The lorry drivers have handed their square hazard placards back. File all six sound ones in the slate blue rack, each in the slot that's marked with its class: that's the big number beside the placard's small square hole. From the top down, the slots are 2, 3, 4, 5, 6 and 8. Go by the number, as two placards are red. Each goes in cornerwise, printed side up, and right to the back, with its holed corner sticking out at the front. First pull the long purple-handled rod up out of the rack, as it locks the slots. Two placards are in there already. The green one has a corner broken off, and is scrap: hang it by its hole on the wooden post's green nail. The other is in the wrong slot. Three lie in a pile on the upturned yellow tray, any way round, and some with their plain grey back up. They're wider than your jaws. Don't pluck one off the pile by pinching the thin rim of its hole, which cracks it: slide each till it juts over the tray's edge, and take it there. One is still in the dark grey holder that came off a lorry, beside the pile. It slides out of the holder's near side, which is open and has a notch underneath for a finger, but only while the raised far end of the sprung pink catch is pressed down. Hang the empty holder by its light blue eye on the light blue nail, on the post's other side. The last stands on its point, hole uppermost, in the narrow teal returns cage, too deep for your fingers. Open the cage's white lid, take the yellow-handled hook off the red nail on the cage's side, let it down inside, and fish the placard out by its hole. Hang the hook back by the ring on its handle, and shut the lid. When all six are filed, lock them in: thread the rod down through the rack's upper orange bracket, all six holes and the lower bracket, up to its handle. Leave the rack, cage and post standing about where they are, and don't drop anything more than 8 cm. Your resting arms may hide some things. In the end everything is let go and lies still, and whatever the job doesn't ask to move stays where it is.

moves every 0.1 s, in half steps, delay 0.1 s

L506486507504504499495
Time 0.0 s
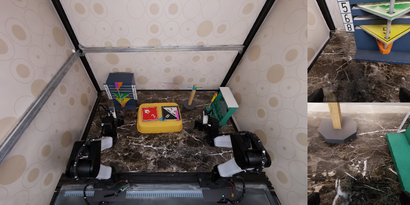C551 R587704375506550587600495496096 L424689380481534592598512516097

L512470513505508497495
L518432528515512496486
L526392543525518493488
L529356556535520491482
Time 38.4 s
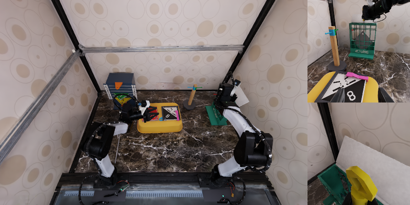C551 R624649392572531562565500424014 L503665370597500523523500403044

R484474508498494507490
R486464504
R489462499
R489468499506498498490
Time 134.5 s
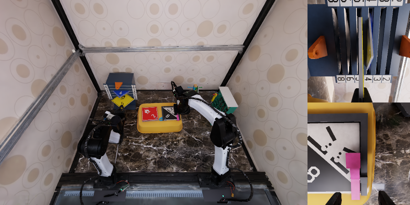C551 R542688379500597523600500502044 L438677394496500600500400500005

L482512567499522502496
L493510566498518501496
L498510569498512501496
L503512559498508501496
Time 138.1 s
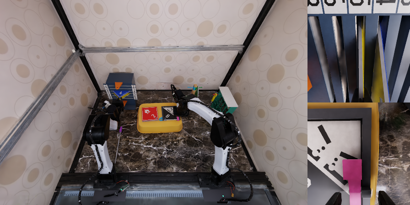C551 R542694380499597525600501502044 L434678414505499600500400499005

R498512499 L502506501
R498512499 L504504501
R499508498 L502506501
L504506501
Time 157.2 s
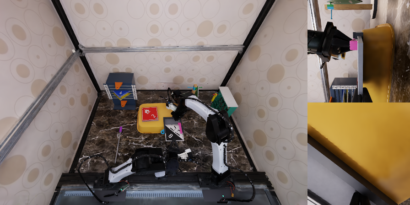C551 R536698373487599500575510565000 L530698335518499598500600501005

R503492536
R503492543508500500500
R503492551511500501500
R503492557515500500500
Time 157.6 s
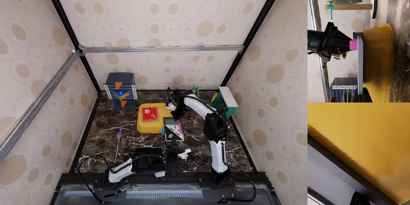C551 R536698373487599494575514565000 L530698335518499598500600501005

R501490566519502501500
R501490574521502501500
R501490574525504502500
R504490571527504501500
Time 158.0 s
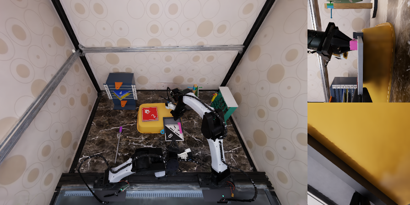C551 R535698373487599489574517565000 L529698336517499599500600501005

R508490568529504501500
R508490570529504501500
R508490570529504501500
R506490569529504501500
R508490568529504501500
R508490570529504501500
R508490570529504501500
R506490571529504501500
R508490570529504501500
R506490569529504501500
R508490570529504501500
R500500500500500500500
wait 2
R502500506
R502500506 L501500489
R502500506 L496502478498498501496
R502500506 L496500468
R502500506 L496502462
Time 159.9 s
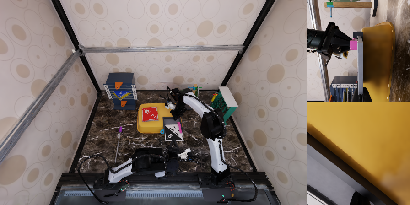C551 R535698373486598488574518565000 L529698334516499599500600501005

R503500505 L496500455
R502500506 L498500453
R502500508 L497500449
R502500508 L497500449
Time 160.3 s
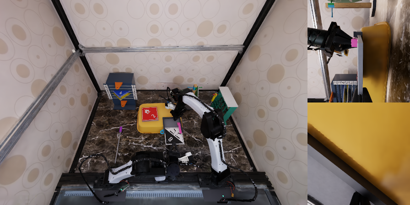C551 R535698372486598487574519565000 L529698328515499599500600501005

R502500508 L497500449498500501496
R502500508 L497500449
R502500508 L501500448
R502500508 L503498448498502501496
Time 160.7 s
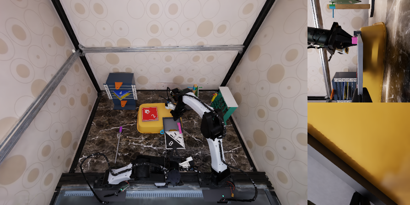C551 R535698372486598487574519565000 L529698321515500599500600500005

R502500508 L502498462
R503500510 L504498476
R503500510 L507492494
R502500508 L507488504
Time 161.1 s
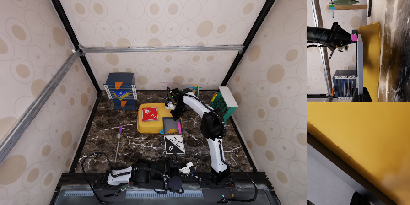C551 R535698372486598487574519565000 L528700316514501599498600500005

R501500510 L509486504
R500500508 L512486505501506496496
R503500510 L511486503501506496496
R503500510 L511486501501506496496
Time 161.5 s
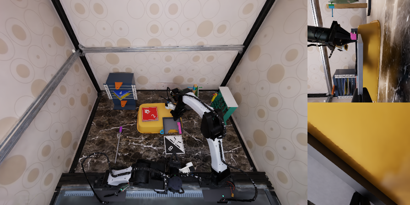C551 R535698372486598487574519565000 L528700316514501599499600500005

R503500510 L510488499
R502500508 L508490500
R500500508 L506492500
R503500510 L504494501
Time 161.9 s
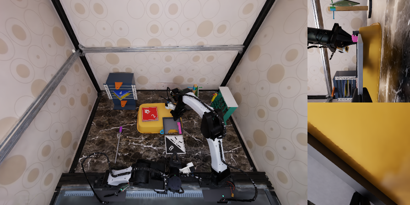C551 R535698372486598487574519565000 L529699315516500599499600500005

R502500508 L502494501
R501500510 L501494502
R503500510 L501494502
R502500508 L499494502
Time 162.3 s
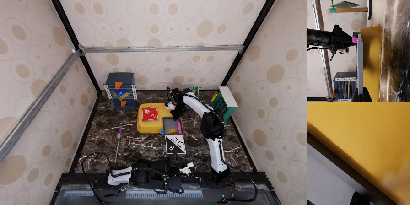C551 R535698372486598487574519565000 L529699316517500599498600500005

R503500510 L500494500
R502500508 L500496500
R502500508
R503500510
R503500510
R503498512
R504496514
R503492518
R502490522
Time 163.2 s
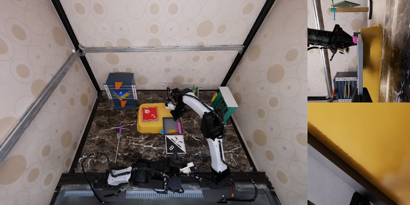C551 R535698372486598487574519565000 L529698316517500599499600500005

R503488526
R503486526
R503486520
R503488512
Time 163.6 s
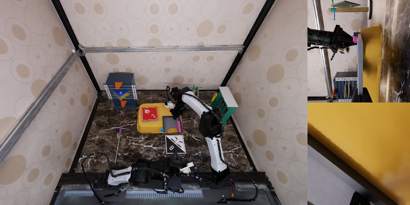C551 R535698376487598488574518565000 L529698316517500599499600500005

R503488505
R503488505
R503488505
R503488505
R503488505
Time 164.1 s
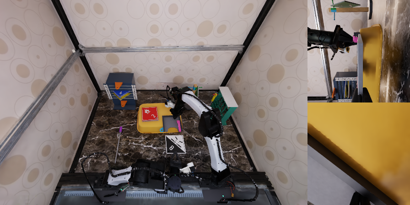C551 R535698376487598488574518565000 L529698316517500599499600500005

R503488503
R501488502
R498488501
R496488499
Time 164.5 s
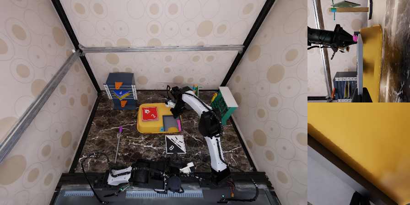C551 R536698377488599489574516565000 L529698316517500599499600500005

R495490497
R495490495
R495492495
R495492495
R495492495
R495492495
R495492497
R495492497
R497494497
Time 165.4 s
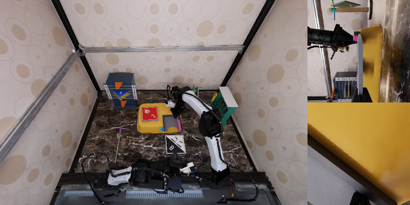C551 R536698378488599490574516565000 L529698316517500599499600500005

R497496497
R499496496
R499498496
R501498498
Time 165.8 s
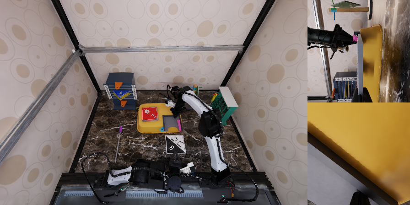C551 R535697378487599490574516565000 L529698316517500599499600500005

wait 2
R503484503510502489500 L496490501500500500496
R506472507521506476500 L495482503501500502496
R506452513535504483500 L487460507
R501438520546500494500 L482446511501502504496
R509424527559490520500 L464444528500508508496
R514416538568482540500 L456452545502514514496
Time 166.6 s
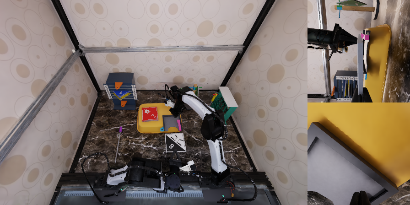C551 R535690375491599504573504568000 L527688317517500599509600499005

R515426540572472547521 L443468565504522522496
R503434543573462549521 L439484574505528528496
R487450538574452547536 L440494578505534534496
R475460531573444543522 L448496576503540534496
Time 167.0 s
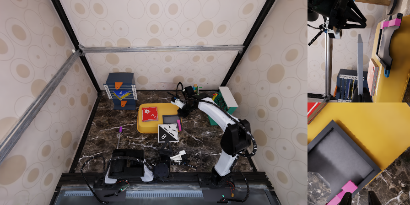C551 R541681373467590529563498577031 L513678330521497598512599501005

R476458527581440539519 L466494573500548533496
R476446527588438537509 L480498572499554535496
R478436520600436534505 L506502569497560536496
R480428518610436531500 L526508568495564536496
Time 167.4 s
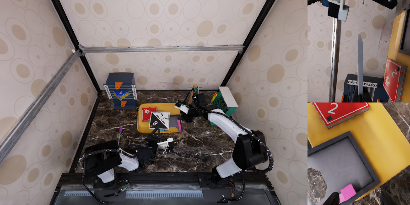C551 R541679371443571542543482589049 L501665346533490594513599506005

R482428511616436523500 L538526550491554536496
R485428506619438518500 L541532537487542530496
R488428503623440513500 L540542512486532526496
R491428496626444508500 L535548499485524523496
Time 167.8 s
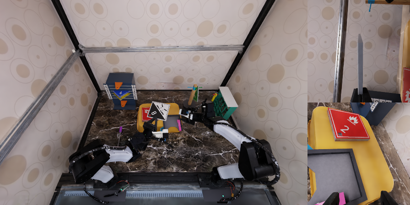C551 R541676369424542549522445581049 L502661355549490587508599507005

R494430491627446504500 L524550496485516521496
R494434485628450499500 L518548497487510520496
R498448484625454494500 L513546501486506518496
R501462481620458491500 L511544501488506518496
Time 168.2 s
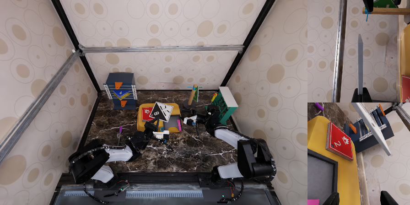C551 R541669367411514544507411544049 L504662355553492584507600506005

R495472489601468492500 L509540502488504516496
R488478495585476492500 L506534500489502513496
R468488504555486496500 L504528501492500510496
R454494512532492498500 L502520499494500508496
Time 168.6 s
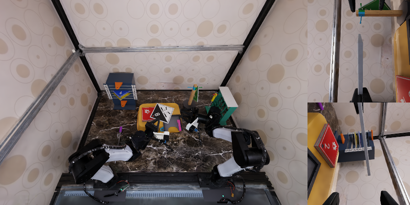C551 R540667366406502534501400507049 L505665355555497584502600502005

R462496514518498499500 L502512499
R480494520513502501500 L500506500
R500496523510508499500
R502498524508508500500
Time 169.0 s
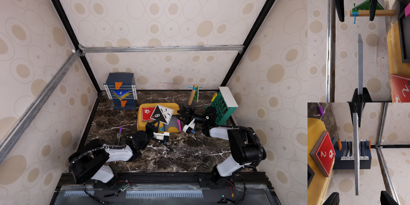C551 R534667364404500528500400502049 L505668355555501584499600500005

R504498524506508500500 L500494500
R504500522504508501500 L500496500
R503500518504508501500 L500496500
R503500512502506501500 L500496500
